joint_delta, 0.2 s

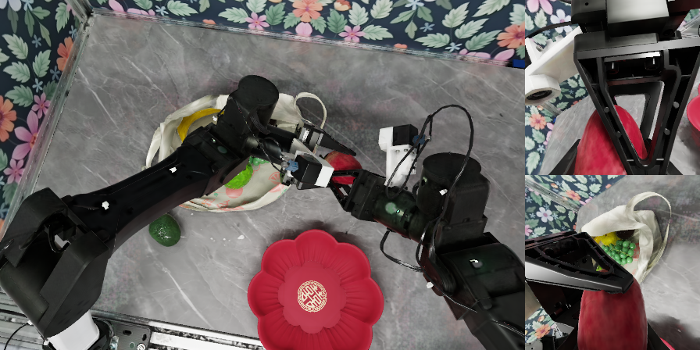R joints 21 79 54 -15 -29 38, 336 -94 196, 46 68 -57, 15 -69 -71, 42. L joints -32 118 80 16 63 52, 355 -94 200, -12 -98 -19, -83 20 -52, 54. Camera 166 1 732, 28 6 -96, 16 -99 -1

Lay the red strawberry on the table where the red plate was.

R503502507525518480458 L495493505480517490459
